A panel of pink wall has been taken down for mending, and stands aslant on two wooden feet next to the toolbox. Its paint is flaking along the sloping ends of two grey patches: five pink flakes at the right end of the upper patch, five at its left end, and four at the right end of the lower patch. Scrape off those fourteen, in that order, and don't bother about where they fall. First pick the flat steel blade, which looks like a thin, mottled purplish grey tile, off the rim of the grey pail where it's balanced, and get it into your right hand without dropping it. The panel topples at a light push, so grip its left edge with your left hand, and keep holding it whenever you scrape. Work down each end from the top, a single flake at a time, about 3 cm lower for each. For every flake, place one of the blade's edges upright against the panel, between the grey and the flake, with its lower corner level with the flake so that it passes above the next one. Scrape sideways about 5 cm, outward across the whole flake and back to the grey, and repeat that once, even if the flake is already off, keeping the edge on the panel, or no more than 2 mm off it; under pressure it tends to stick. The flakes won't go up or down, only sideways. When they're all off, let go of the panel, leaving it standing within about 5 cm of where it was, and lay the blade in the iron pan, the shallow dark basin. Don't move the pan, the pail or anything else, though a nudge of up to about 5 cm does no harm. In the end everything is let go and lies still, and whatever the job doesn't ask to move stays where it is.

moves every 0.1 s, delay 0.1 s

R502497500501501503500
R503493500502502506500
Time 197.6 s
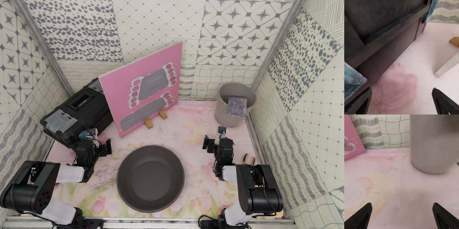C551 R566706378505537593600501494093 L416712372496546589600495507093

R506486500504503513491
R509479500506505518491
R510472500508506523488
R509471500508506525493
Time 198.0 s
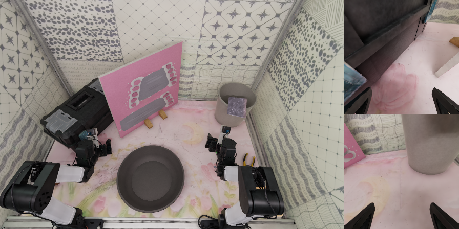C551 R569703378506534594599512490083 L416712372496546589600495507093

R508472500508505526490
R508472500508505527493
R508471500508505527489
R508470501508505527493
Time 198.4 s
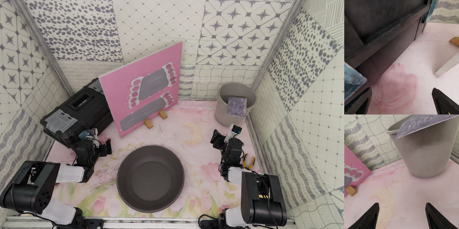C551 R573696378505527596591539484068 L416712372496546589600495507093

R508469502509505527490
R509467503509505527493
R510466503510506528489
R510464503510506528493
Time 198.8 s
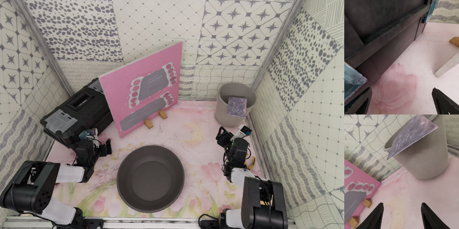C551 R575690378506523597579559481056 L416712372496546589600495507093

R510467504510506528500
R511470505510506527500
R511473506510506527500
R512473506511506526500
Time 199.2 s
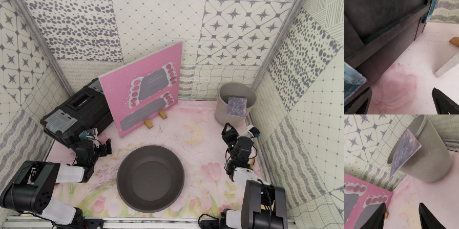C551 R579684378508518598559578481051 L416712372496546589600495507093

R512471507512507526500
R513471508512507526500
R513473508512507526500
R515475508512508526500
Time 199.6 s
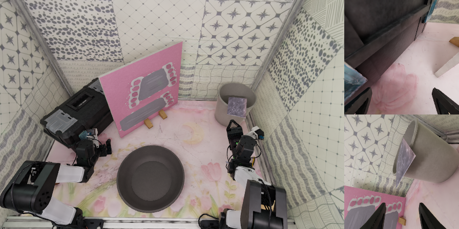C551 R581679380511513599536592484051 L416712372496546589600495507093

R516477507511508525500
R516477507511508525500
R515478506510508521500
R513481506508507517500
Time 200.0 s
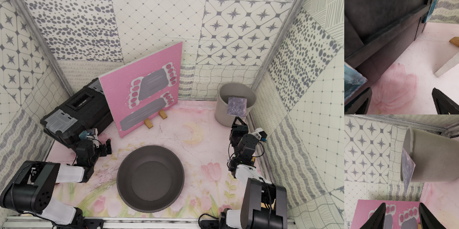C551 R584675381515508598512599490051 L416712372496546589600495507093

R510486504506505510500
R507489503504503506500
R506492503503502503500
R505492503503502501500
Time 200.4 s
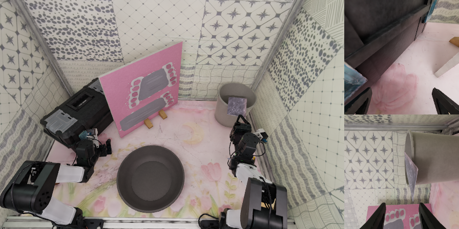C551 R586673382518507598500600493051 L416712372496546589600495507093

R504492503503502500500
R504492503503502500500
R503492502503502499500
R502493501
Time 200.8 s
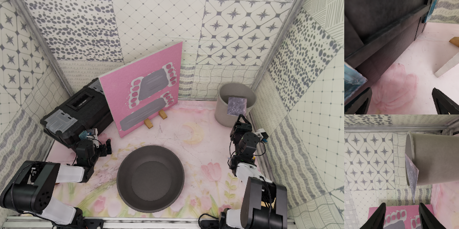C551 R587672382519506598499600494051 L416712372496546589600495507093

R501496501
hold
hold
hold
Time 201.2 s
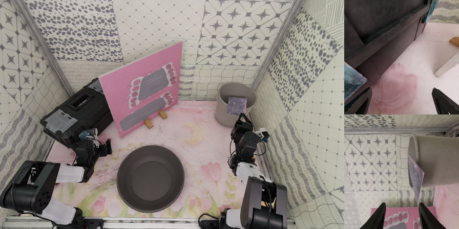C551 R587670383520504598499600496051 L416712372496546589600495507093

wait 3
R501506502
R502510505499499500500
R504517511
R505519516500498500500
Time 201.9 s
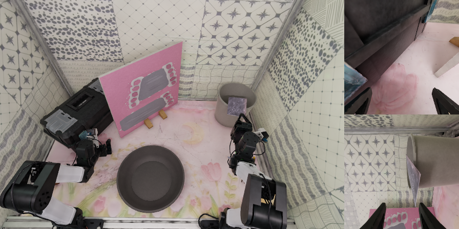C551 R588673384520505598499600495051 L416712372496546589600495507093

R505513522
R503505524503497499500
R500495518504497499500
R499493516504498499500
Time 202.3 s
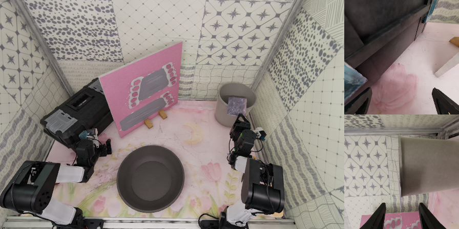C551 R590680391521507598499600493051 L416712372496546589600495507093

R498495515502498499500
R498500515
R499502513500499500488
R498503511500498500488
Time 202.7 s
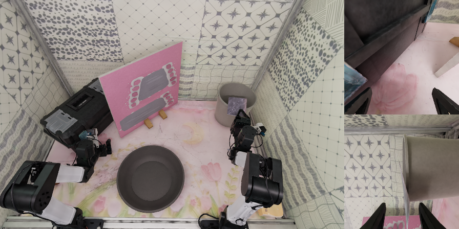C551 R591678396520504598499600496046 L416712372496546589600495507093

R497503510500498500494
R496502510
R496501507
R495501507500498500489
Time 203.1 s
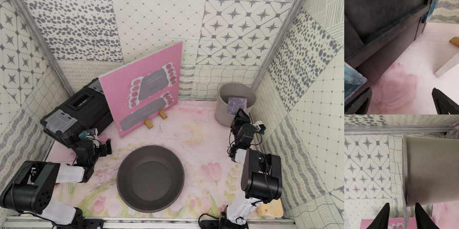C551 R592679399520504598499600496040 L416712372496546589600495507093

R495502508500498500489
R495503507499498500494
R495503504
R495502502
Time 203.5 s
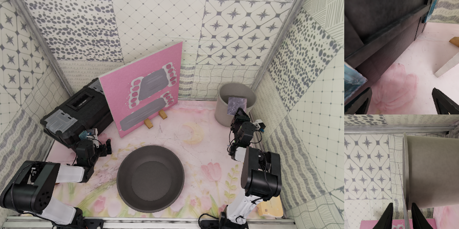C551 R592678401520504598499600496029 L416712372496546589600495507093

R494503501
R494503501
R495503501
R496503501
R497503500
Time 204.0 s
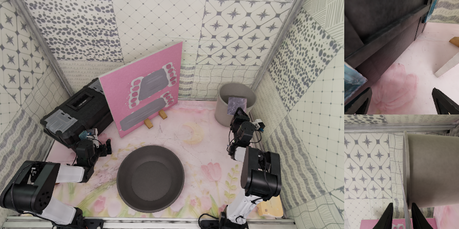C551 R592678401519504598499600496029 L416712372496546589600495507093

R498503500
R499502500
hold
hold
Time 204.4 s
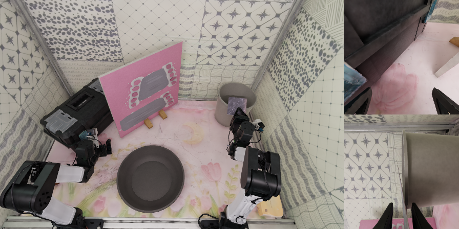C551 R591679401519505598499600496029 L416712372496546589600495507093

hold
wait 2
R500501500500500500490
R500502500500500500490
R500502500500500500475
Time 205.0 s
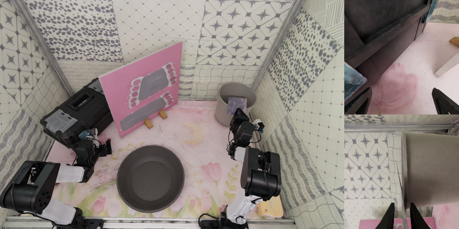C551 R591679401519505598499600495022 L416712372496546589600495507093

R500502500500500500480
R500502500500500500494
hold
hold
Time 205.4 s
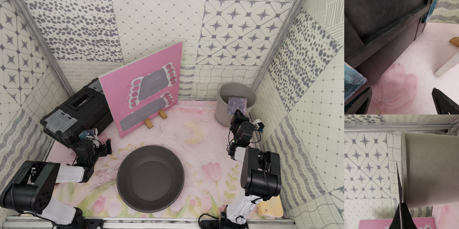C551 R591679401519505598499600495002 L416712372496546589600495507093

hold
hold
hold
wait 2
R500493499
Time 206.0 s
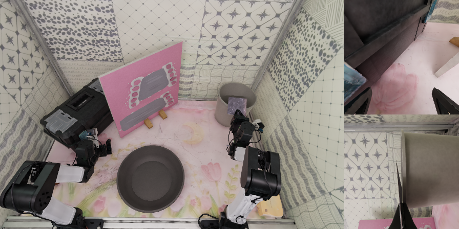C551 R591680401519505598499600495002 L416712372496546589600495507093

R500486499
R498474500501500499498
R495462500501499497498
R486454500504496491498
R477451500507493486498
R469457500507490481498
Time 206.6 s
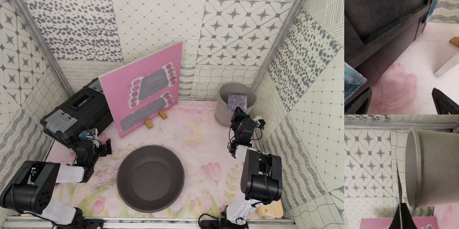C551 R589673402517504598503600495002 L416712372496546589600495507093

R465463501507488479498
R464460501509488477498
R464455500511488476498
R463451499512487475498
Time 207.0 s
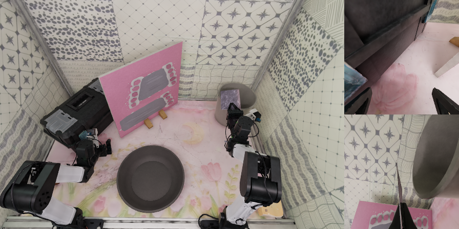C551 R578668403503499600524597500002 L416712372496546589600495507093

R463448498513487475498
R463447497514487475498 L505493492
R462450497513487475498 L509485484
R464456497512488476498 L512472478502502500500
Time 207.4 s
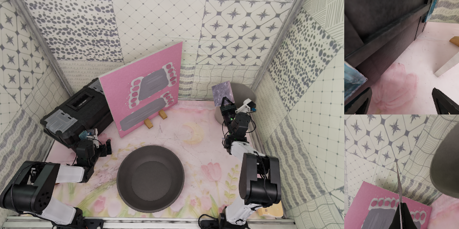C551 R569660405490492599542590512002 L416711371496546589600495507093

R466459497510489478498 L512465477503504499500
R473465495508491482498 L508474481501503499500
R475468495508491483498 L506477486499506498500
R475469495508491483498 L505478491499510498500
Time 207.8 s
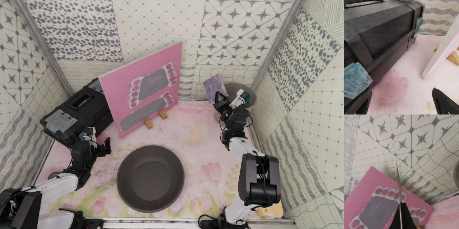C551 R559653406477488596557579524002 L419698366500538592600494503093

R475470496508492484498 L505473496501512498500
R473472498508491484498 L505460500505514498500
R473475499507491484498 L508456501506517498500
R475479500506492485498 L509457501506517498500
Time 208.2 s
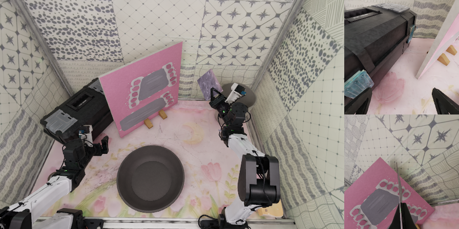C551 R552647406466486593566567534002 L420689365508536593599491494093

R473483502506491483498 L512456501507519498500
R469487504505490481498 L515456501508521498500
R476493504503492484498 L514466500507518499500
R474494504503492483498 L518467501509520498500
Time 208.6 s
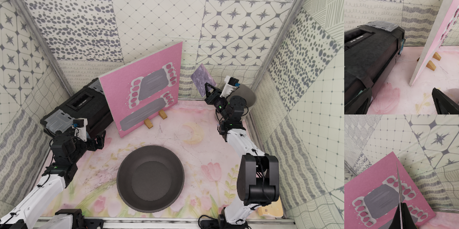C551 R544641408455486588572553545002 L420677366522529593597489480093

R472495505503491481498 L522468502511523497500
R467492507504489479498 L524464505514525497500
R464491506505488478498 L525460508517527496500
R464493505505488477498 L527456508519528496500
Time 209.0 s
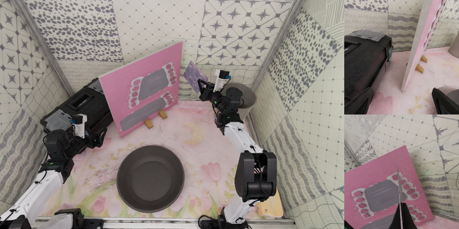C551 R535637410444490583575536555002 L424671367540523589592487462093

R466496505504489478498 L525455506520527497500
R475501503501491482498 L520460503518521498500
R480503502500493485498 L517463500516518498500
R484504501499494487498 L514467500514516498500
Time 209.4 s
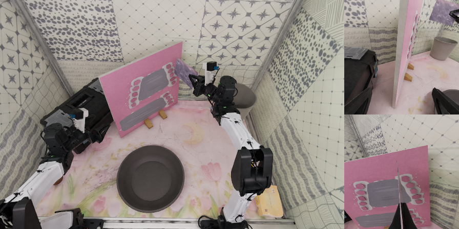C551 R525633412434496575574517565002 L430664370559510580580489442093

R484502501500494488498 L512470501513515497500
R485501500500495490498 L510473501511513498500
R488501499499496492498 L508477499509511498500
R490501499499496493498 L506477499509509498500
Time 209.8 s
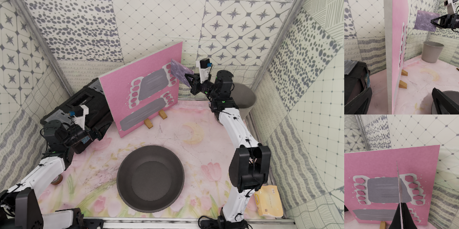C551 R521633413430502572572507569002 L433659371569502572572492431093

R490500500499496494498 L506479500508508498500
R490499500499497494498 L505481501507508498500
R490499499499497495498 L505480501507508498500
R493499498499497496498 L504483500506506499500
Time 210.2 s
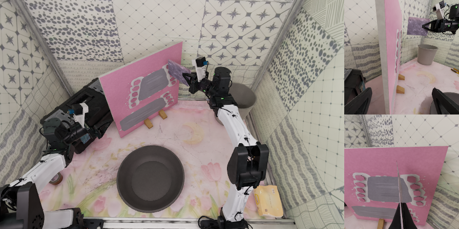C551 R518633414428506570570502572002 L435656371574497567567494426093

R496499498498498498498 L502486499505505500500
R498500498 L501489498504503500500
R499500498 L500491499503502500500
R499499498 L500492500
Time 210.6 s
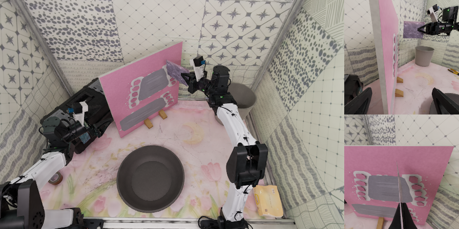C551 R517633414427508568569500573002 L436654371576495564564496424093

R499498498 L499493500
R499497498 L499494500
R499497498 L499496500
hold
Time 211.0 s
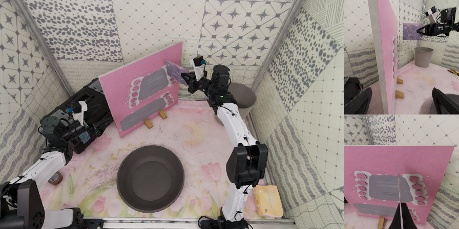C551 R517633414427508568568500573002 L436652371577493564564498423093

hold
hold
hold
hold
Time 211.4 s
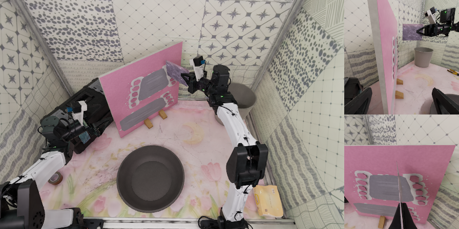C551 R517633414427509568568501573002 L436652371577493563563498423093

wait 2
R498498502 L499499509500500500485
R496498504 L498498517501500500485
R495497507501500500498 L498498527501499500467
R494501509 L499498529501499500474
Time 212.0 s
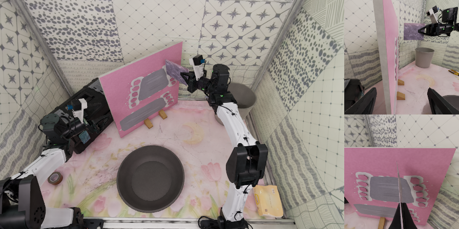C551 R516631414427508568568500574002 L435652375577493563564498423073

R496505509 L501497523502499501486
R496506509499501500498 L506497518502499501490
R497506509 L509498514501499501490
R497504509 L512499514501500500494
